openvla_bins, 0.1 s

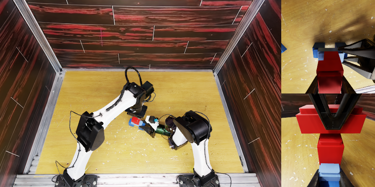R 8 179 983, -93 -19 33, 34 -78 52, 31. L -23 123 922, -3 53 84, 94 31 -16, 31. Camera 970, 3 -54 -84

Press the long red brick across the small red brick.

128 128 128 128 128 128 0 130 129 129 128 128 128 0
